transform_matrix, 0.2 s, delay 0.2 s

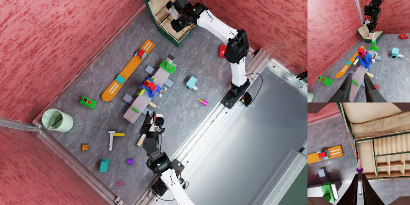R 488 -332 144, 38 3 -92, -16 -98 -10, 7. L 266 130 238, 67 -71 -23, -74 -59 -33, 25. Camera 149 255 1323, 13 -16 -98, -77 -64 0
right matrix: 0.910 -0.164 0.381 0.488 -0.191 -0.981 0.034 -0.332 0.369 -0.104 -0.924 0.144; gripper: 0.007
left matrix: -0.099 -0.736 0.670 0.266 -0.391 -0.590 -0.706 0.130 0.915 -0.332 -0.230 0.238; gripper: 0.025

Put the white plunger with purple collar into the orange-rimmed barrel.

right matrix: 0.889 -0.141 0.436 0.463 -0.235 -0.957 0.169 -0.289 0.393 -0.253 -0.884 0.211; gripper: 0.000
left matrix: -0.141 -0.601 0.787 0.279 -0.513 -0.636 -0.577 0.117 0.847 -0.485 -0.219 0.264
